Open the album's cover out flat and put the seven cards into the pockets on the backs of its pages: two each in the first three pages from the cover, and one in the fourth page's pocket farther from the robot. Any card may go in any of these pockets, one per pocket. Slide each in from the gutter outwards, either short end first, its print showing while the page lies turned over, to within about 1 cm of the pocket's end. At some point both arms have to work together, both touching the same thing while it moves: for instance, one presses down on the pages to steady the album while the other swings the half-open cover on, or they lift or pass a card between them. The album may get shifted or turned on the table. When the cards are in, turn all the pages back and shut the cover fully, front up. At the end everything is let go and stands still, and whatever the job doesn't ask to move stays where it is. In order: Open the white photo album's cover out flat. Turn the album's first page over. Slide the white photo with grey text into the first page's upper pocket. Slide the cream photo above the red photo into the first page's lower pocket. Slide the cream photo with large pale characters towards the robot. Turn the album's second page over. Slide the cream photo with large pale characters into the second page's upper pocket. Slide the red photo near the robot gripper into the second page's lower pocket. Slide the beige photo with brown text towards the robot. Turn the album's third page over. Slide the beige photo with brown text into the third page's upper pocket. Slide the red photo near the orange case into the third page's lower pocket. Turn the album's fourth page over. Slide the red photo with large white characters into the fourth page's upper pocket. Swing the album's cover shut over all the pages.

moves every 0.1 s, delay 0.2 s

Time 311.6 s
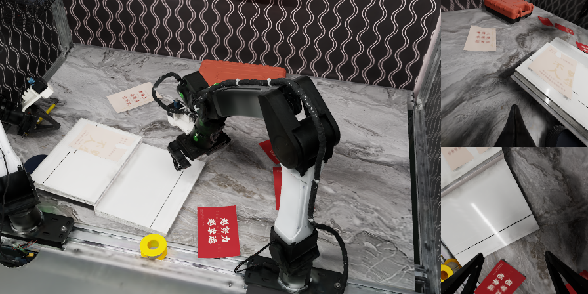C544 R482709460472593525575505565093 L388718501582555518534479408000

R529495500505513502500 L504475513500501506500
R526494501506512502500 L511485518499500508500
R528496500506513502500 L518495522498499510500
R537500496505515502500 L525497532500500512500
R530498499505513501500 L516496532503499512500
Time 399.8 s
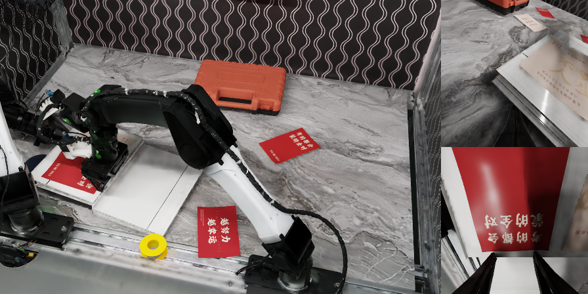C544 R429719451487599505536500593056 L398728498581557515531480407000

R494503502
R494503502
R493505502
R496505500
R496505500
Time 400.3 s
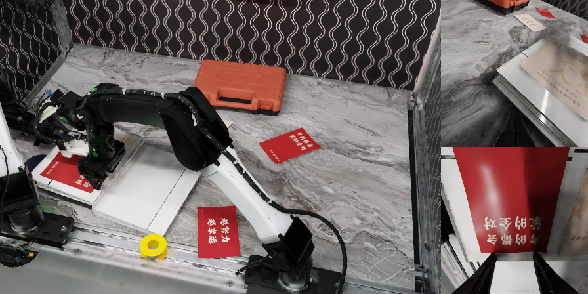C544 R427719452487599505536500593056 L398728498581557515531480407000

R496504500
R496504500
R500500500
hold
hold
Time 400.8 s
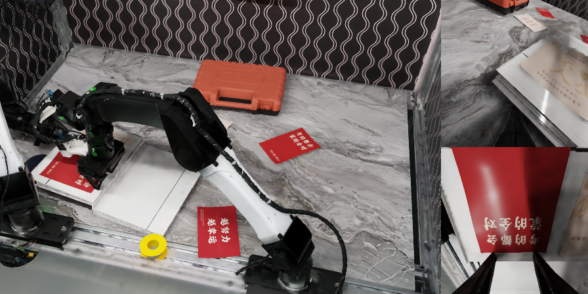C544 R427719452488599505536500593056 L398728498581557515531480407000

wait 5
R501497501
R503494502
R509492510500501501500
R516490516500502501500
R521489526
R525489536501502501500
R525489539
R520489534
R514489526
R510492521501497500500
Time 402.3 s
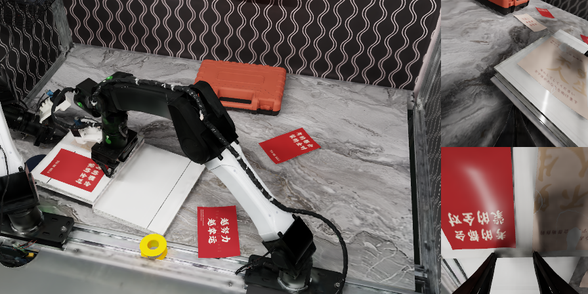C544 R434718465485599505541502591056 L398728498581557515531480407000

R509496515500497499500
R509497513499497498500
R508496510499497498500
R507495508
R509495506
